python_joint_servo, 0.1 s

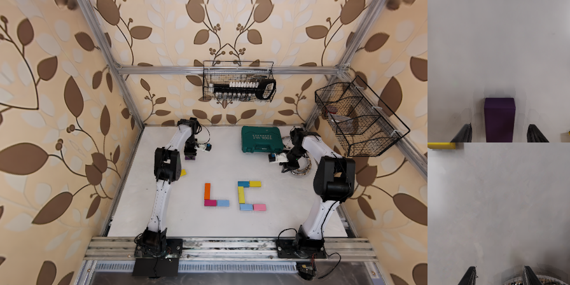R joints -4 113 88 -66 -11 -94, 369 -299 72, 0 20 -98, 100 -1 0, 40. L joints -13 146 135 -79 0 79, 479 199 38, 0 1 -100, -100 3 1, 50. Camera -127 59 889, 63 1 -77, 1 -100 -1
right.servo_j([-0.076, 1.971, 1.540, -1.154, -0.200, -1.639])
right.gripper.move(0.040)
left.servo_j([-0.225, 2.551, 2.362, -1.385, -0.001, 1.380])
left.gripper.move(0.050)

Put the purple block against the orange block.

left.servo_j([-0.224, 2.545, 2.357, -1.380, 0.004, 1.380])
